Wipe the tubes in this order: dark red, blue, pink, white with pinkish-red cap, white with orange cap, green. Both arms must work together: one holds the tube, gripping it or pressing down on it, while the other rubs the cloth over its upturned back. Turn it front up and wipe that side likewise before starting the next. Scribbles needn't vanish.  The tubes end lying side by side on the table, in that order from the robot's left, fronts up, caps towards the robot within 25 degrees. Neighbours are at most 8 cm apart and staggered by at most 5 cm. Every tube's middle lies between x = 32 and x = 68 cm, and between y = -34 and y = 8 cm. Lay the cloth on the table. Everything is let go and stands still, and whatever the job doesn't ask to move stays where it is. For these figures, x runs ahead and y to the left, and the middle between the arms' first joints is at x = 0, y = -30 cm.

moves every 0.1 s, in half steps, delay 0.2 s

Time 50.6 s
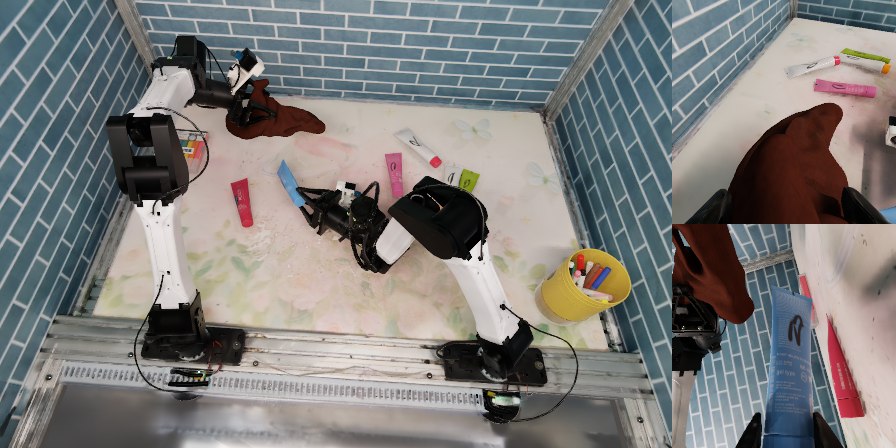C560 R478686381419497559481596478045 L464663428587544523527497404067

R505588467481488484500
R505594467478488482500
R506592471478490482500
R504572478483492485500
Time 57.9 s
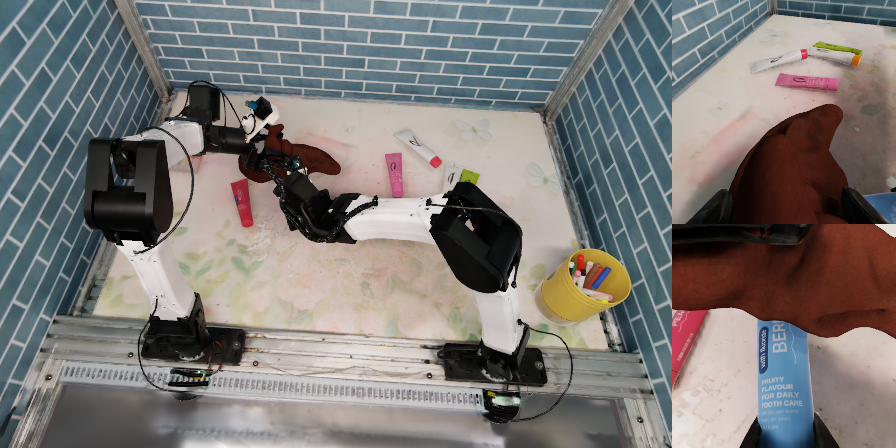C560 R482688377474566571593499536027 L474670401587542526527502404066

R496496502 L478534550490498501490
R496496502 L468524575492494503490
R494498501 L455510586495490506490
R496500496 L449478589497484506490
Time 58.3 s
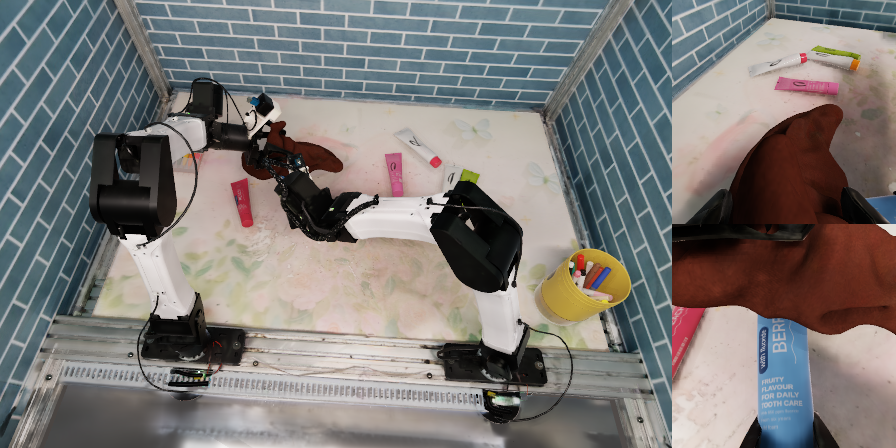C560 R482687378475565572594499534027 L474671408588541523526498404066

R499506494 L451452586497480506490
R507520487495498492490 L458444572494478504490
R511532485491498489490 L465444559492480503490
R513538485491498487490 L475472534488484501490
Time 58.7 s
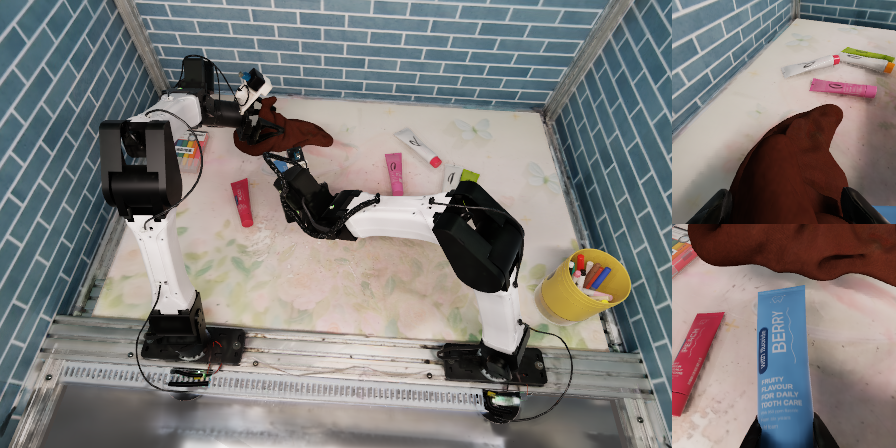C560 R480683380471560575594503534027 L467664424585542532534503406066

R513536487491498489490 L481496516486488501490
R511534489493498489490 L486514501486492501490
R509530491493498493490 L490514499488494501490
R507526491495498492490 L490510501492496501490
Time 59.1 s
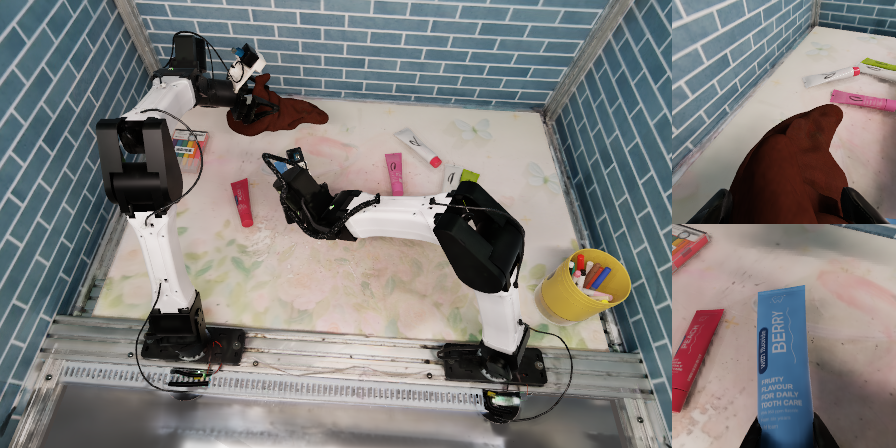C560 R481684379472562574594501534027 L466659428583543535538501408066

R505524494496498494490 L490504501494496501490
R503522494496498496490 L490502503496496500490
R504518496 L492502501
R502514498 L494502501
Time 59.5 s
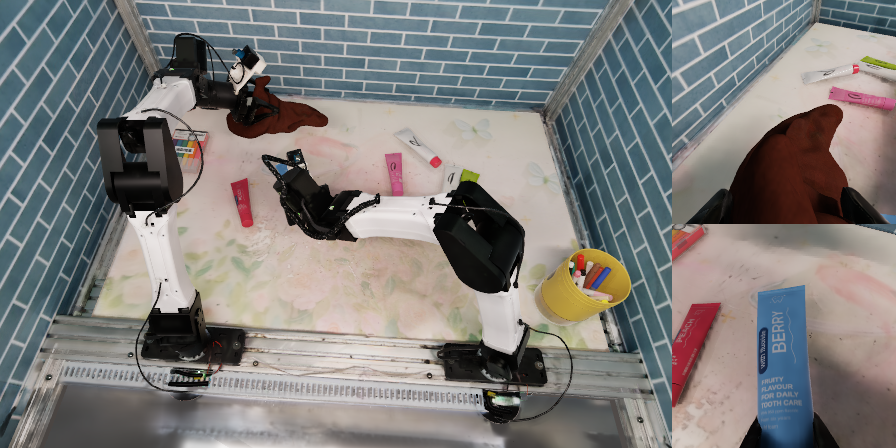C560 R481685378473563573594500534027 L465660428583544535539499408066

R500510500
R498508500
R500504502
hold
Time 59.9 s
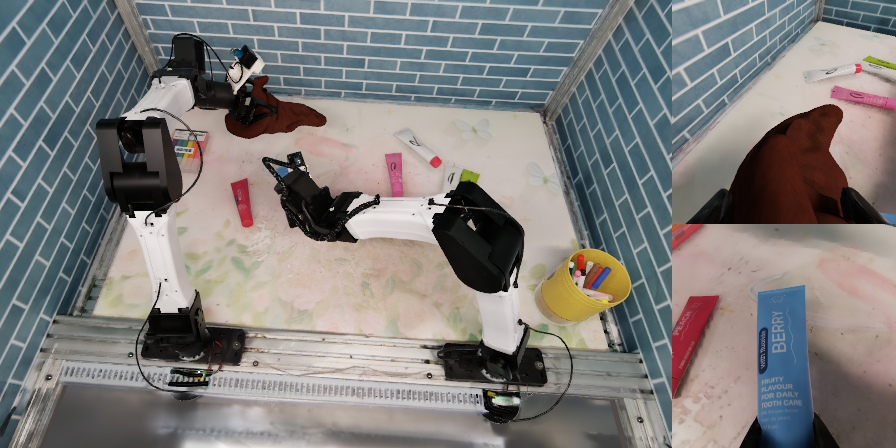C560 R482687378473564572594500535027 L464661428582544536540498409066

hold
hold
hold
hold
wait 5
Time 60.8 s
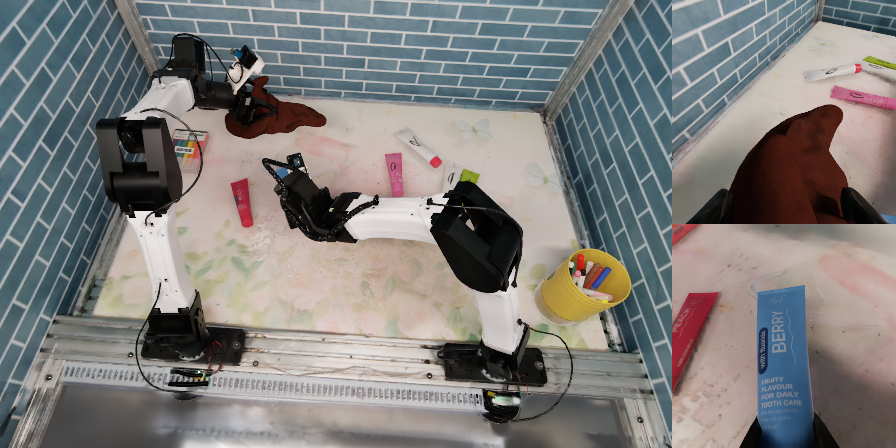C560 R481687378473565572594499535027 L464661428582544535540498409065

hold
R490500499502502500490 L500496502
R482504500502506500490 L500496502
R464514499504512502490 L500496502
R444516499506518503490 L500496502
R429516496506524503490
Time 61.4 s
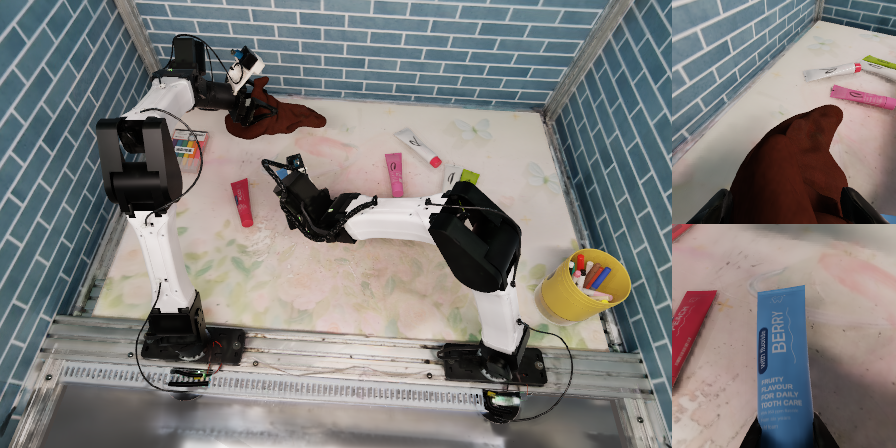C560 R480689378475565572594498534027 L464661428582544535540498409065

R427516494508530503490 L500496500
R436524497508532503490 L500496502
R448536498508534501490
R470544499506530499490
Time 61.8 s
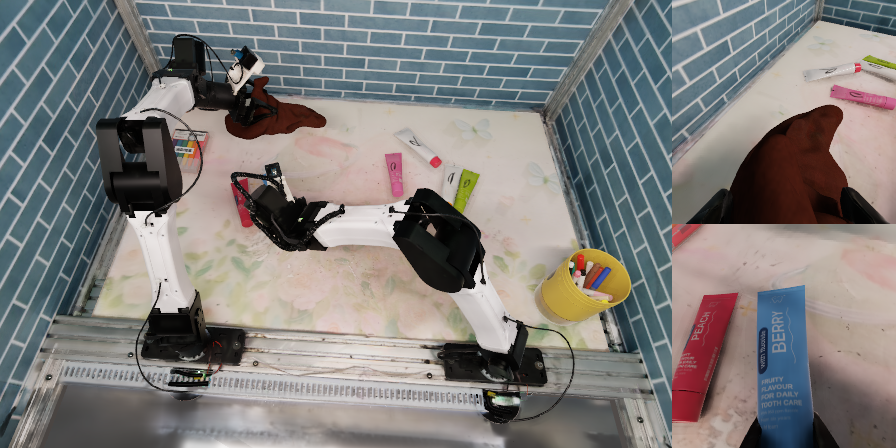C560 R466694377479562576596500527027 L464661428582544535540498409065

R484546499504526498490
R500538500504520498490
R504528504504514500490
R506516501506510499490
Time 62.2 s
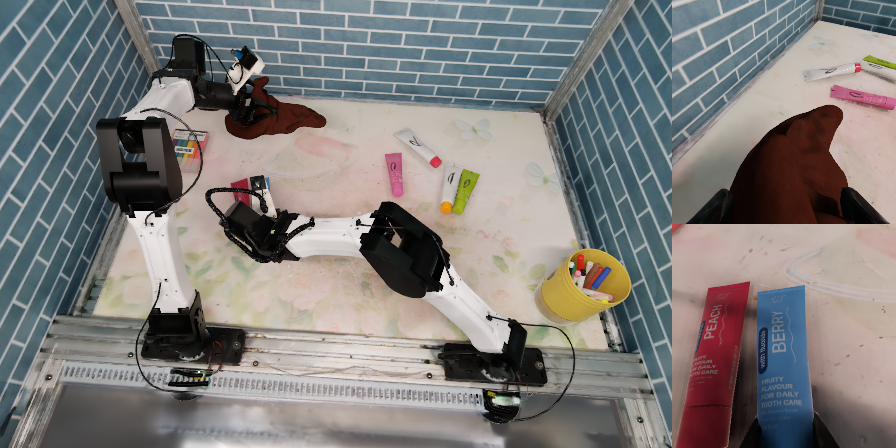C560 R461703376487562578598499518027 L464661428582544535540498409065

R504508502506508501490
R504508502504508500490
R504508500504506500490
R506508499504506498531
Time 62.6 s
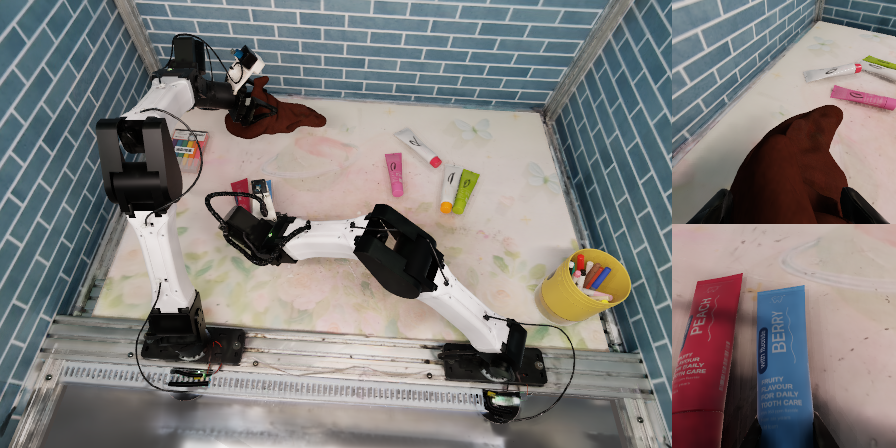C560 R461705377487561578599500516027 L464661428582544536540498409065

R506506497504506498531
R506508497502506498523
R508510495502506496500
R506510496
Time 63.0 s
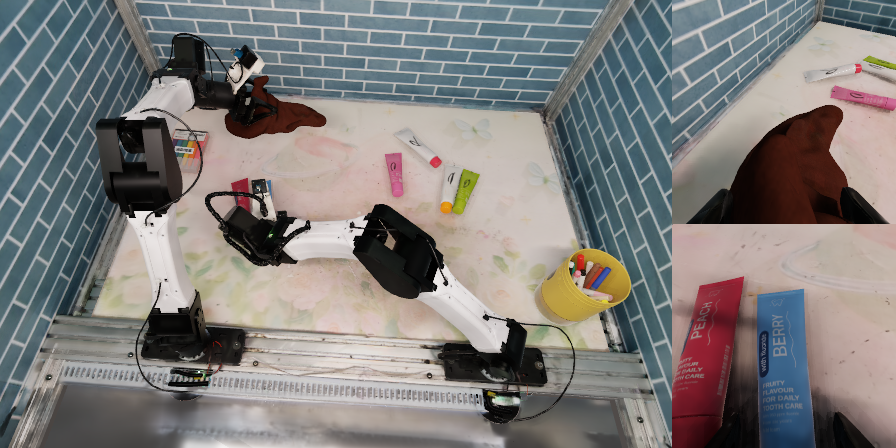C560 R461704377488560579599501515057 L464661428582544536540498409065

R503510494
R502506496
R502502498
hold
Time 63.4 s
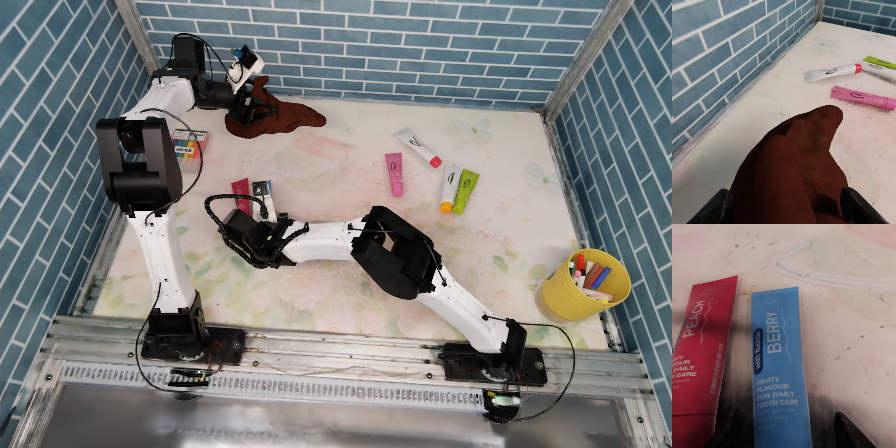C560 R461705377490559580599500512057 L464661428582544536540498409065

hold
hold
hold
R498486500
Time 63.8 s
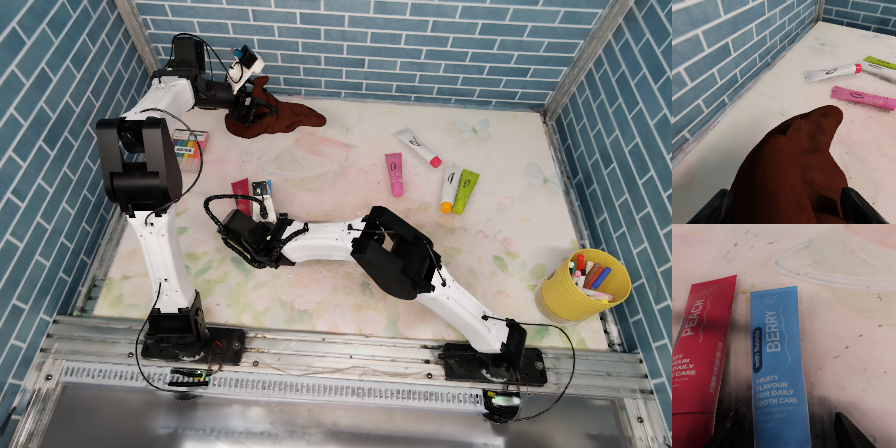C560 R461705377491559580599499512057 L464661428582544536540498409065

R498470500500496500500
R494432501502494500500
R488394503504494504500
R490366505506492503500
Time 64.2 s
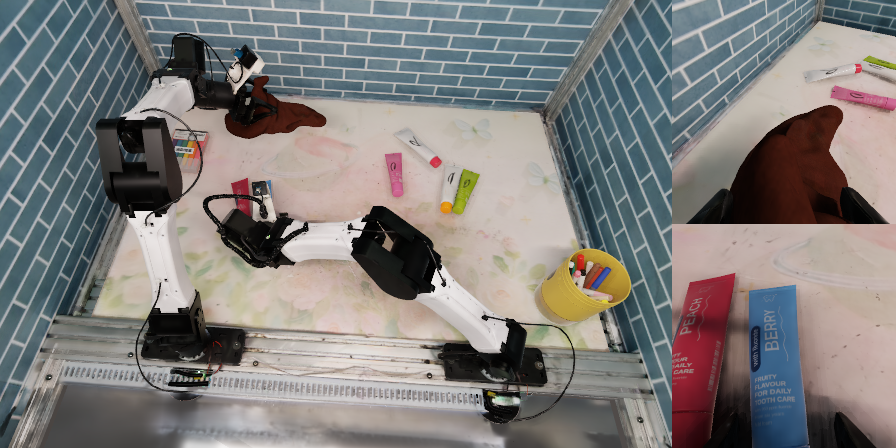C560 R462705376492560580599497512057 L464661428582544536540498409065

R491342507509492509500
R525360510509494509500
R557392513507498509500
R604434519503500506500
